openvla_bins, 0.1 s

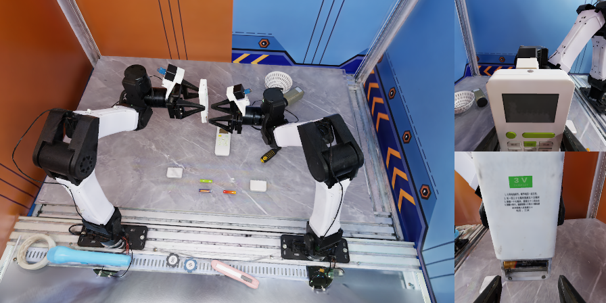R -40 -118 828, -100 -7 5, 9 -83 55, 55. L -76 -150 776, 100 6 -2, -6 84 -53, 54. Camera 842, 1 -50 -86

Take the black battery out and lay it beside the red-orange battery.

128 128 128 128 128 128 155 128 128 128 128 128 128 35
